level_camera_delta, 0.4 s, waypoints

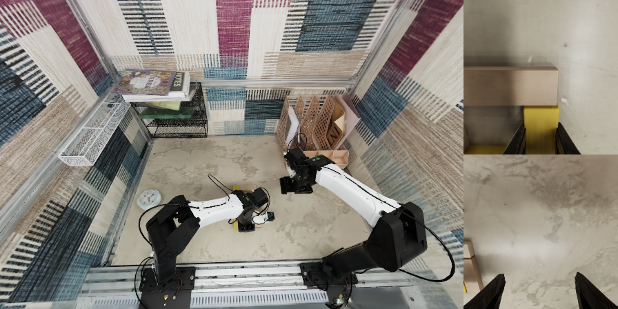R 257 683 346, 0 99 16, 100 -1 2, 74. L 63 779 230, 16 99 0, 3 -1 -100, 29. Camera 797, -1 78 63, 100 1 0

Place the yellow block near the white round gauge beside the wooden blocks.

R500500500500500500501 L501498504500500500492
